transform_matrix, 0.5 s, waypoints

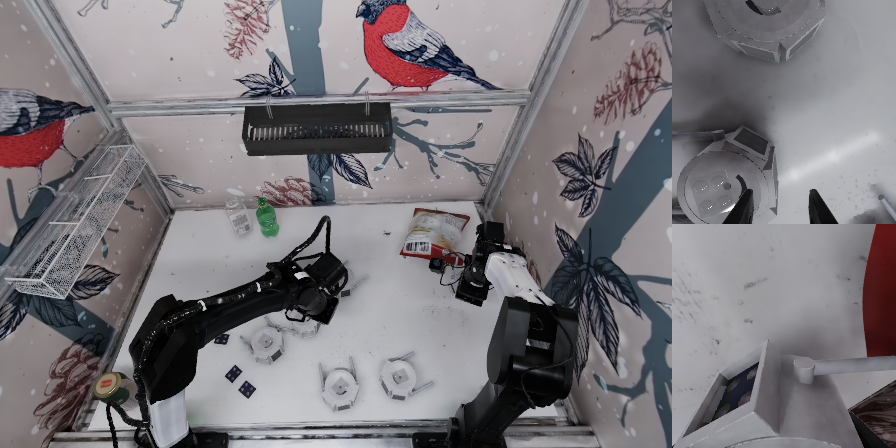R 368 -394 90, 29 -7 -95, 88 -37 29, 78. L 295 1 94, 25 -13 -96, -45 -89 0, 34. Camera -97 -62 895, 65 2 -76, 0 -100 -3
right matrix: 0.374 0.880 0.291 0.368 0.926 -0.372 -0.065 -0.394 0.051 0.294 -0.954 0.090; gripper: 0.078
left matrix: 0.856 -0.453 0.250 0.295 -0.435 -0.891 -0.128 0.001 0.281 0.001 -0.960 0.094; gripper: 0.034

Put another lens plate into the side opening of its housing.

right matrix: 0.353 0.924 0.145 0.340 0.936 -0.348 -0.056 -0.384 -0.001 0.156 -0.988 0.059; gripper: 0.066
left matrix: 0.856 -0.453 0.250 0.295 -0.435 -0.891 -0.128 0.001 0.281 0.001 -0.960 0.095; gripper: 0.035
